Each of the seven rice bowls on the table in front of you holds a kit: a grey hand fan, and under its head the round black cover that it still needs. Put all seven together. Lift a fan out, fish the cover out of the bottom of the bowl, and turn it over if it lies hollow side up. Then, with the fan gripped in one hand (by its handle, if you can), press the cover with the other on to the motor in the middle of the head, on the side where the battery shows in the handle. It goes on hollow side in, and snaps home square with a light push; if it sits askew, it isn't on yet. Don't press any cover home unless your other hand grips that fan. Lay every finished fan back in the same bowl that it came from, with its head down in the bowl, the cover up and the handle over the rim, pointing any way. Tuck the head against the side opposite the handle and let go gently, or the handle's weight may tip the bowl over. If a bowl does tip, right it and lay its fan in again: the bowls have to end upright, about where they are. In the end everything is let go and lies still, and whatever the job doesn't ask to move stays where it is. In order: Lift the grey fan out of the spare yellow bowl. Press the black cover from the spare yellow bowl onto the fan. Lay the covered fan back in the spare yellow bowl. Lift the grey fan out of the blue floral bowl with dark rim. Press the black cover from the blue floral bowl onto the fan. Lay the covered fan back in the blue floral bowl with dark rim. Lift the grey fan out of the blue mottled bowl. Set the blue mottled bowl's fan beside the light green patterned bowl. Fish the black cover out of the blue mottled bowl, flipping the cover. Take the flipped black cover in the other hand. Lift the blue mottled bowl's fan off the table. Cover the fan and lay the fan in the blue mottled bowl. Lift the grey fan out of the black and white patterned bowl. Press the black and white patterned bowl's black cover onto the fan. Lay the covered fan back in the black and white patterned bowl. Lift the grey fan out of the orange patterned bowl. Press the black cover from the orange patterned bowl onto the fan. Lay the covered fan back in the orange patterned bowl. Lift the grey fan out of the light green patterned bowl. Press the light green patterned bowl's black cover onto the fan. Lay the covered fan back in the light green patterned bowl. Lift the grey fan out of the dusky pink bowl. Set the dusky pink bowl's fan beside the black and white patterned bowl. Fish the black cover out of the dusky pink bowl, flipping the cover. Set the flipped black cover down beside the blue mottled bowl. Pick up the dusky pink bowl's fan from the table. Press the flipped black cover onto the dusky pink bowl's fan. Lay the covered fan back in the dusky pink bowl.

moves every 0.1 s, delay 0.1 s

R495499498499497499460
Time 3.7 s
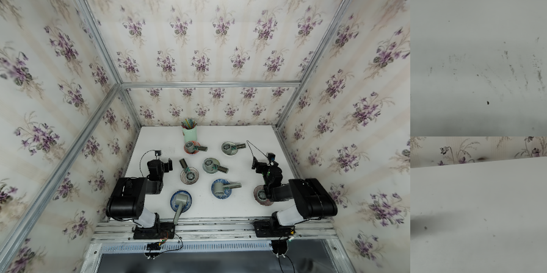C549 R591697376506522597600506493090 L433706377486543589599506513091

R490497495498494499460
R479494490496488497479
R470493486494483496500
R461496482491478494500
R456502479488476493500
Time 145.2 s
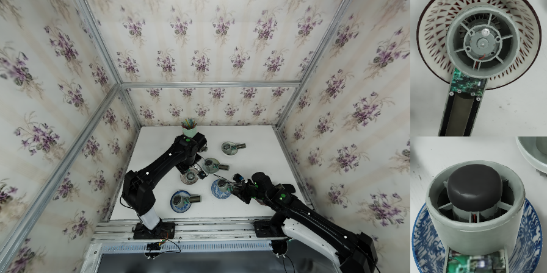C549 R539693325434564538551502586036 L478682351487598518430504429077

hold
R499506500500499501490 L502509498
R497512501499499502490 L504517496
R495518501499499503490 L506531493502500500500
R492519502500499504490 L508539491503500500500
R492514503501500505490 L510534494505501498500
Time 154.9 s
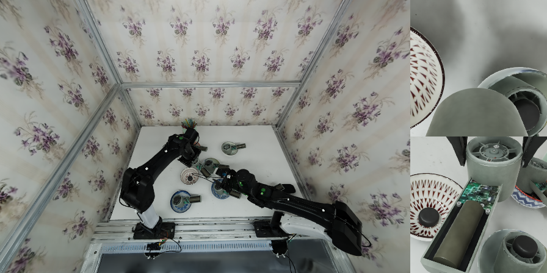C549 R515678339430540559550469581050 L487686363522595521553471579059

R484480515512503503500 L507480507508488493490
R484484514511502503500 L507480507508489493490
R486487511509501503500 L507480507508491494490
R490487507507501503500 L506480506508494494490
R492489506506501503500 L506480506509495495490
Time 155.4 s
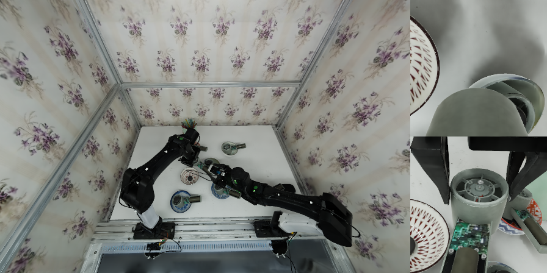C549 R510675344430533564551460576053 L488686363522595523541470586059

R493491506504501503500 L506480506509495495490
R493496507503501502500 L506480506509495495490
R493498507503501501500 L506480505508495494490
R494497508503501501500 L506480506508495494490
R496495506502501502500 L506480505509497495490
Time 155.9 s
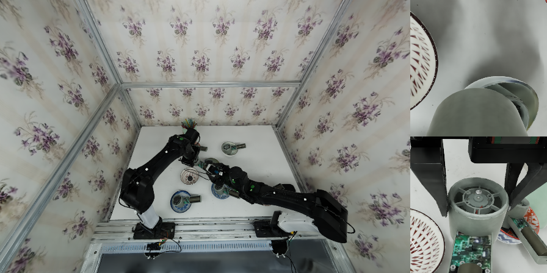C549 R508675346430531564551459575053 L488686364521595524536470588059

R497493504502501502500 L507480505509498495490
R498493503502501502500 L506480505509499496490
R498494503 L506480505509499496490
R498495502 L505483504508500496490
R499495502 L504489504505500497490
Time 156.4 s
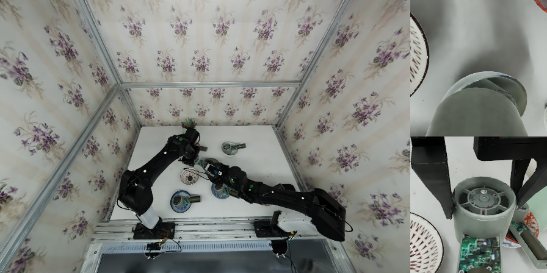C549 R507675347430530565551458575053 L488683364522594527533466588059

R499496502 L502497503
R500497502 L501501502
L501502501
L501503500
L501502500
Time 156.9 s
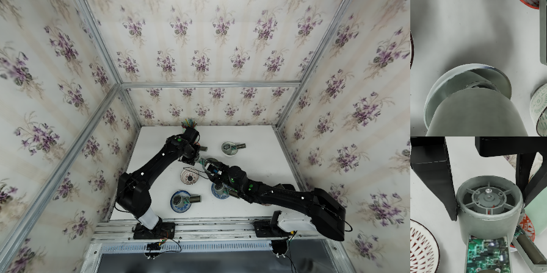C549 R506674347430528565552458574053 L489680365525591532531461587059

L500502501
L500502501
L500502500
L501502500
L501502500
L500502500
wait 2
R499502502 L501500500500499500490
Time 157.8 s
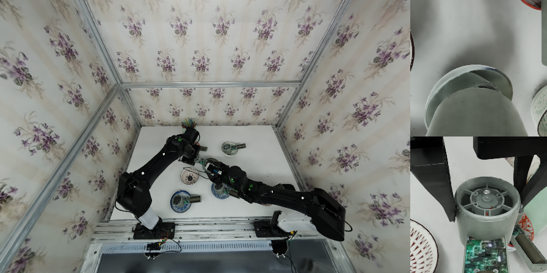C549 R506674348430528566552458574053 L489681365525592532532462587059

R498504504 L501500500500498500490
R497504504
R498501502
R498497501
R498496500
R499497500
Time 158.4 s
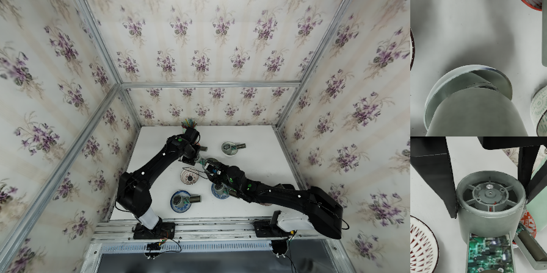C549 R506676348431529566552458574053 L489681365524592532530462587059

R499498500
hold
hold
hold
hold
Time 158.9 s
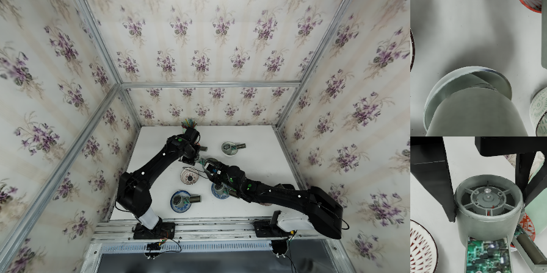C549 R506675349430528566552458574053 L489681365524592532530462587059

R498502505500500501500
R495504511500500502500
R492509517500500503500
R490512520500499503500
R490511517500499503500
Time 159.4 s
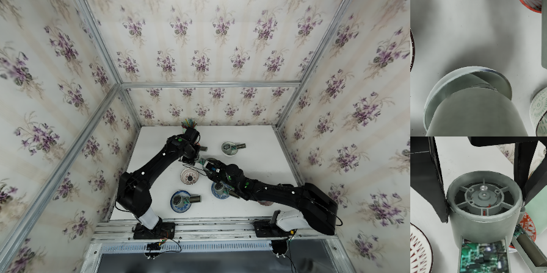C549 R504678353430529566553459574053 L489681365524592532530462587059

R491508513501499503500
R492503508502498503500
R494501506502499503500
R496499504
R497498501
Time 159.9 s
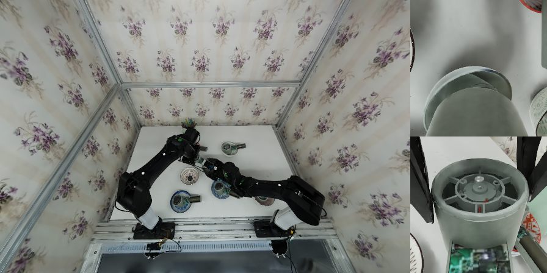C549 R502683358430528566554459574053 L489681365524592532530462587059

R498498500
hold
hold
hold
R500501499499500500460
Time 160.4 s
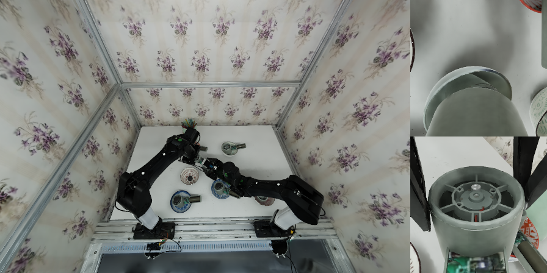C549 R501682358430526566554459574053 L489681365524592532530462587059

R500501500499500500460
R500501499499499500465
R500501500499500500465
R500501499499500500465
hold
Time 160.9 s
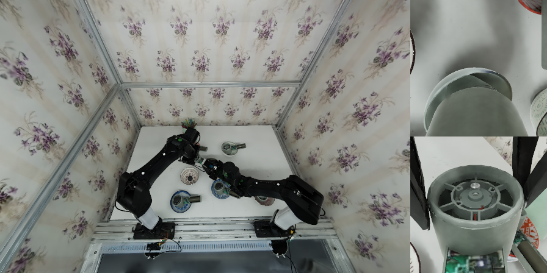C549 R502682358430526566554459574036 L489681365524592532530462587059

hold
L501499500500499499520
L501499500500499499520
L500499500500499499518
R500497501
R499494501 L498501498
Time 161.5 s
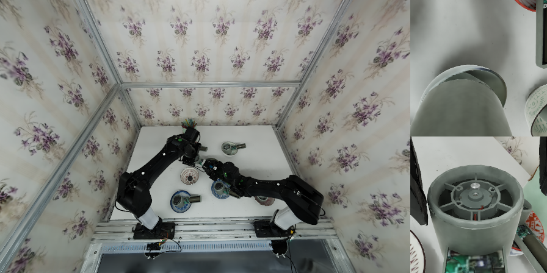C549 R502684358430529565553460575036 L490680366525591533529460587077

R499494501 L498501497
R499494501 L496494495
R500494502 L495488492
R499494501 L492478489
R499495501 L490471485
R499496500 L489470484
R500498500 L489471483
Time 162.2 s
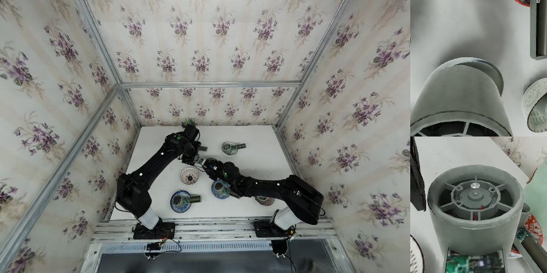C549 R502683358430527565554460574036 L489675365525591533529460587077

R508498499 L489480484
R516499499499501499490 L490488486497501502500
R530499497496502498490 L490498488496503503470
R543501494494503497490 L491504489496506505470
R535505492494502497490 L491505491497506504484
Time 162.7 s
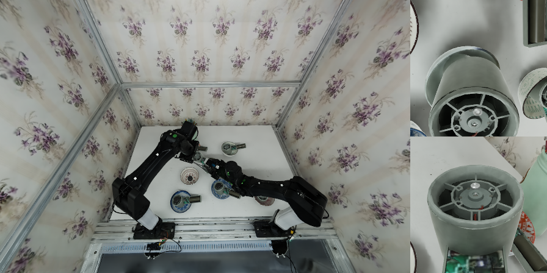C549 R506681359430526566555461574036 L488668362525591532530461587056

R533511490493501496490 L490513490496510507500
R533517490491501494490 L488520488494515509500
R534519488490501494490 L486530485492520512500
R534515490491501494490 L485538483490522514500
R525516490492500495490 L485543482488524516500
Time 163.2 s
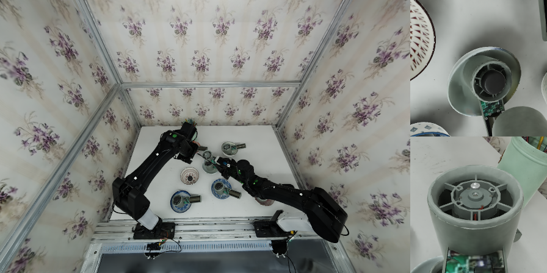C549 R519678358433529569559464572036 L486671359523594527545465582048

R519519489493499495490 L485543482488525516500
R511520489493499495490 L484541482488525516500
R507518490494499495490 L483540481488526516500
R505514492496499496490 L484538482489524515500
R505512493497499497490 L483538483490523515500
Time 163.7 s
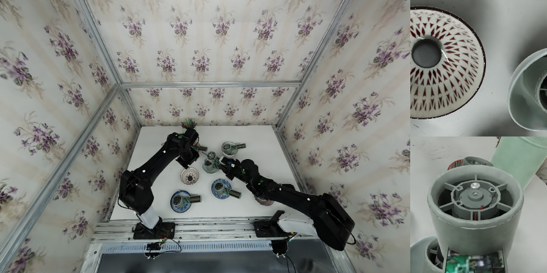C549 R524680357434533568558466574036 L484684355515598511570482569048

R505510494497499497490 L484537484491521514500
R505510494497499497490 L486534487492518513500
R505509495498500498490 L488528490494514511500
R503508497 L491524494496509508500
R502505498 L491522496497506506500
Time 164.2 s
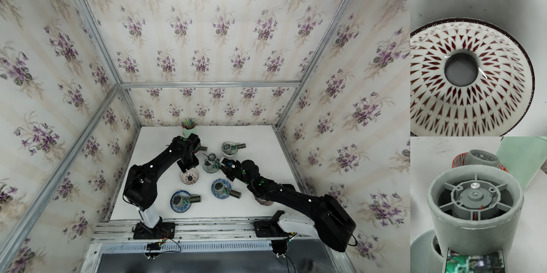C549 R525681356434536566557466575036 L481694352505600502584495554048

L492521496497504506500
L492521496497503505500
L493518496497503505500
L493518496497503505500
L493518496497502505500
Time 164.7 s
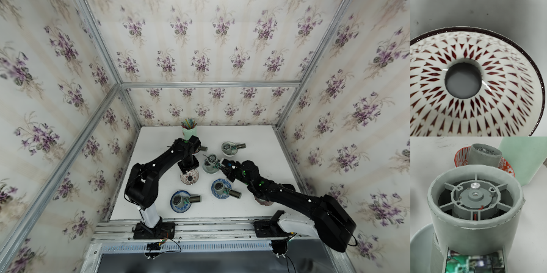C549 R525683355435537566557467575036 L481698352504600501585496552048

L492518496497502505500
L492515495497502505500
L492512495497502505500
L492511494497502505500
L491510494497502505500
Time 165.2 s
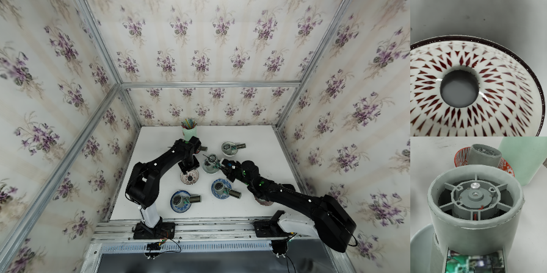C549 R525682355435537566557466575036 L481700353504600502586496551048

L491510493497502505500
L491510493496501505500
L493509494497501504500
L495506496498501503500
L496502496
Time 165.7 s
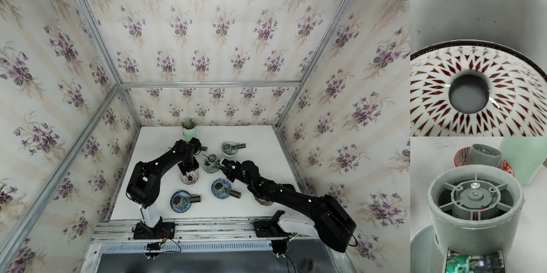C549 R525682355435537566557466575036 L480703352501600500586499550048

L498500498
hold
hold
hold
hold
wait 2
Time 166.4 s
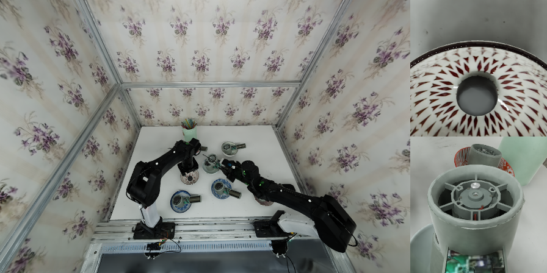C549 R525682355435537566557466575036 L479703351500600499587501550048

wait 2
L501508500
L501517500
L501526502
L503528506
L505525508502499498500
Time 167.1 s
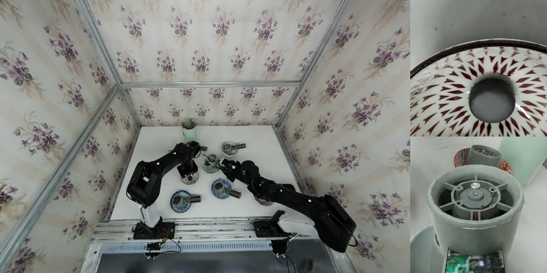C549 R525682355435536566557466575036 L477708349498600496587503550048

L506522510503499498500
L506518510503500498500
L505515509503500498500
L505514508503500498500
L504512507503499498500
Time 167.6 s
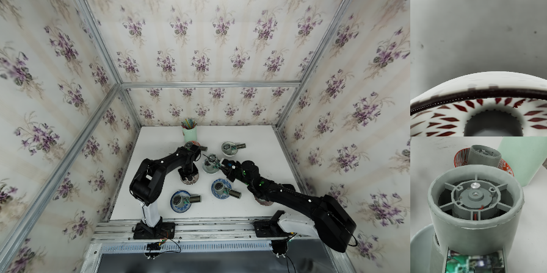C549 R525682355435536566557466575036 L478716349498600496587503550048

L504512507
L504509507
L504510507
L504510506
L503510505
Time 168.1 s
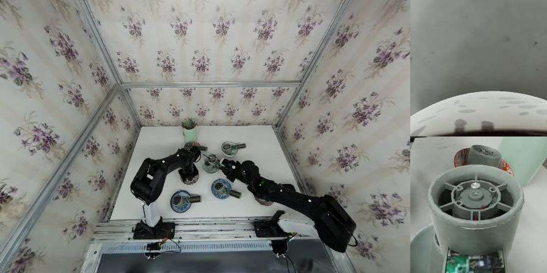C549 R525682355435536566557466575036 L478719350499600498587502550048

L503507505501500499490
L502506503500500499490
L502506503500499499495
L502504503
L503504503
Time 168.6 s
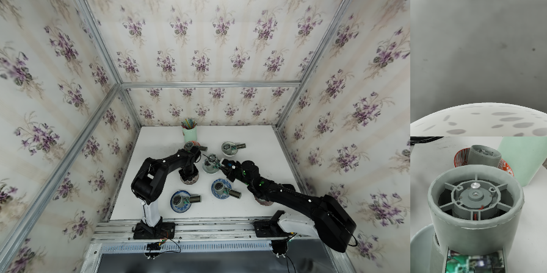C549 R525682355435536566557466575036 L478720350499600498587501550039

L502504502
L501503501
L501502500
L501502499
L501502499
L501502500
L501502500
L501502499
L500502499
L500502499
L499502499
L499502499
L499502499
L499502498
R495500496500498499490 L499502499499500501462
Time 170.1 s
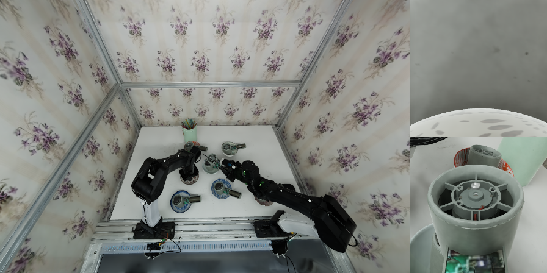C549 R525682355435536566557466575036 L479720351500600499587501550039

R491499491501497499490 L499502499499500501462
R487499487501495498490 L500501499500500501470
R484499484501495498490 L500501500500500500470
R488499488501496498490 L500492500500500500470
R491500491501497498490 L499482500
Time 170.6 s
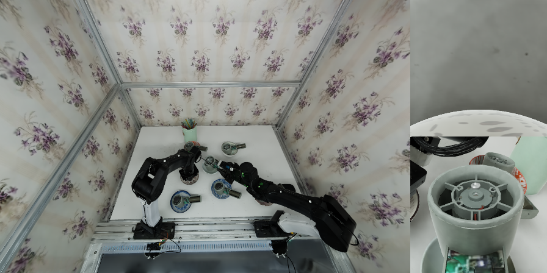C549 R521682352431536563553465577036 L479720351500600499587501550031

R496500496 L500468500
R497500498 L500453500
R498500498 L501443502
R498500498 L498437500503504499490
R498500498 L494433497504508499490
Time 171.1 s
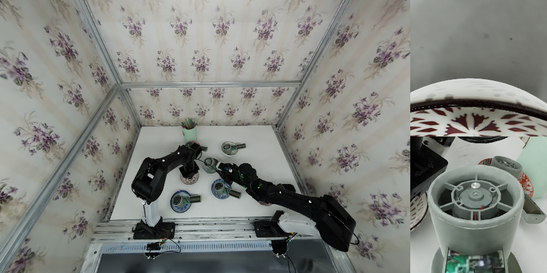C549 R520682350431536562552464578036 L480713352500600497587502550031

R498499499 L491432495505511499490
L487432496507517498490
L483434496509521498490
L484448496507517499490
R499497501 L485448496508520498490
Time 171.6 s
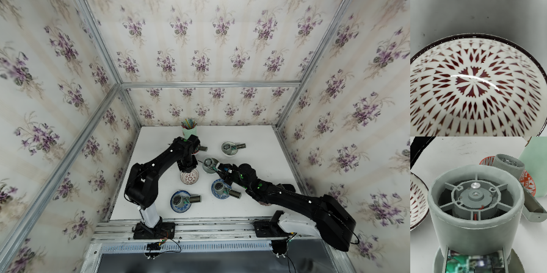C549 R520682350431537562551464578036 L479697352502600501592498539031

R499497501 L486446497509523498490
R499496501 L489442498512526497490
R499496501 L494439498514528496490
R499497501 L503444496514529496490
R499498500 L509450496513530496490
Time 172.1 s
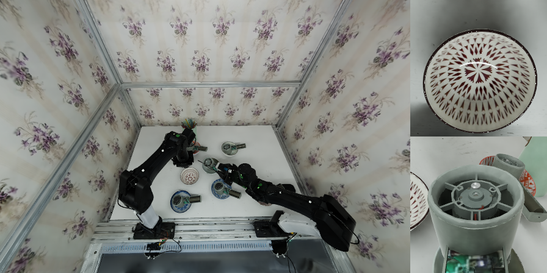C549 R520682350431537562551464578036 L476682353505599509599494511031

L520457496512530496490
L528460495513530496490
L537465496513530495490
L541471498513529495490
L528477500510520496490
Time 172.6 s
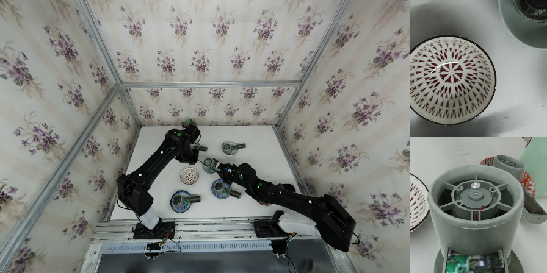C549 R520682350431537562551464578036 L485673352513598515597491476031

L527480504511518496490
L528479505511517495490
L523478506511514495490
L524480507511513494490
L523483507510512494490
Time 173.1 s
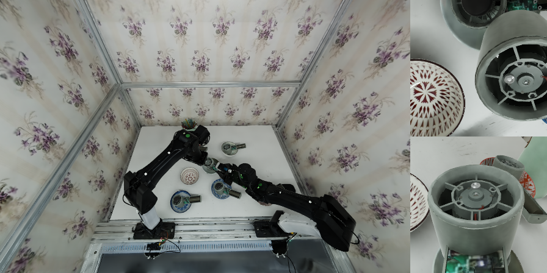C549 R520682350431537562551464578036 L495672351517597516590492457031

L522483508510511494490
L518486509509508495490
L513486510509505495490
L510487509508504495490
L508488509507503495490
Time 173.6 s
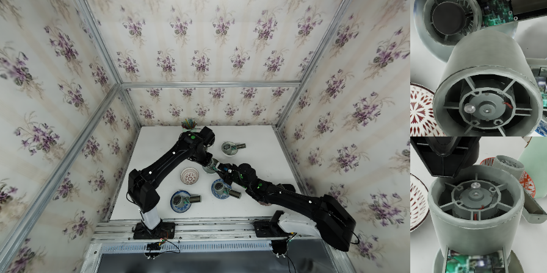C549 R520682350431537562551464578036 L501674352520597517585492448031

L506489507506503496490
L506492505506503496490
L506493505505503496490
L505493505505502496490
L505488505506502496490
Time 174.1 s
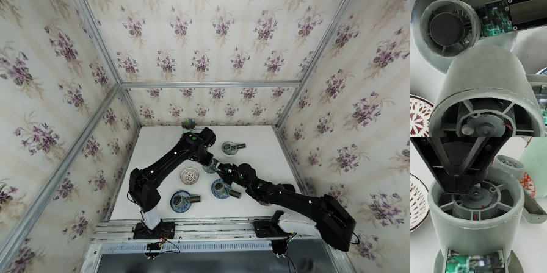C549 R520682350431537562551464578036 L503676354520596518585492447031

L505487504506502496490
L504486503505502497490
L503486503505502497490
L502485503505502497490
L502485503505502497490
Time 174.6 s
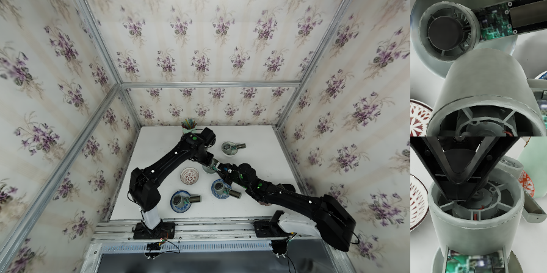C549 R520682350431537563551463578036 L503677354521596518585492447031

L502485503505502497490
L502485503505501497490
L502485503505501496490
L502486503505500497490
L501489502503500497490
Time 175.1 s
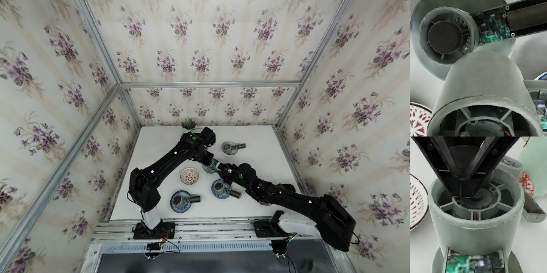C549 R520682350431537563551463578036 L503676355522596519584492446031

L500494500
hold
L499502498
L499503498
L499503498
L499502498
L499503498
L499503498
L499502498
L499502498
L499502498
L500507499
L501511500
L502512501
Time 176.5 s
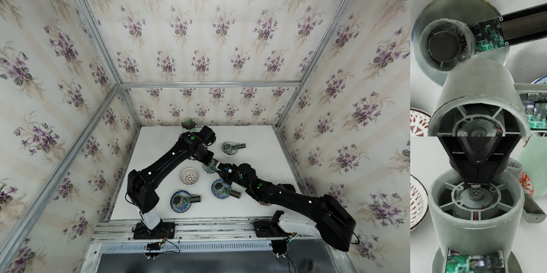C549 R520682350431537563551463578036 L504674355524594522583491445031

L504508503
L504505505
L504505505
L504505505
L504505504
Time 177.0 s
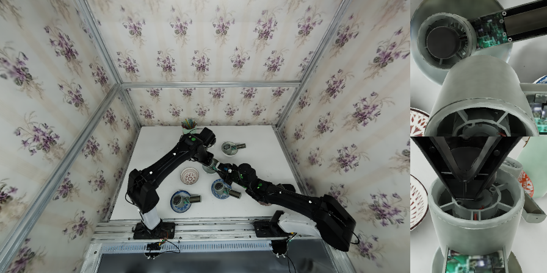C549 R520682350431537563551463578036 L504676355524595521583491445031

L504507504
L503508504
L504513505
L505518506
L505523506
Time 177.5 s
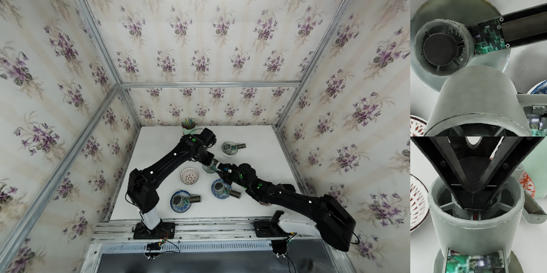C549 R520682350431537562551464578036 L505677355525594522583491445031

L506525508
R499496501 L506525508
R499494502 L505524508
R498493502502500503490 L504521507
R497493501502499503490 L503520506
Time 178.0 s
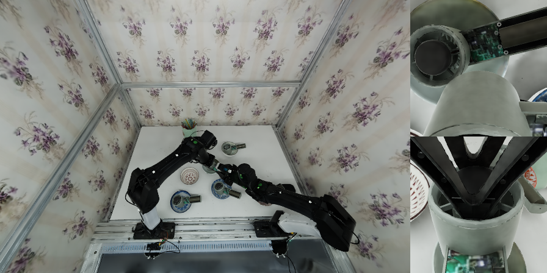C549 R521684350433540563551464578036 L507681356527594523582490444031

R497492501502499503490 L502519506499499503490
R496492500502499503490 L501519505499499503490
R496492500502499503490 L499514504498499503490
R496492500502499503490 L498509503498499503490
R496492500502499503490 L497503500498499503490
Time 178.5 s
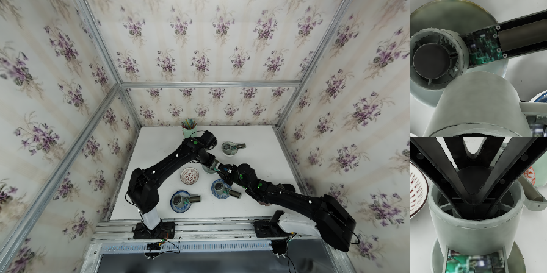C549 R521684350434540563552464578036 L507681356527593523582490444031

R496492500502499503490 L496497498498499503490
R496493500502499503490 L495495498498499503490
R497495500 L495496497498499503490
R498498499 L496499497498499503490
L497502497498500502490
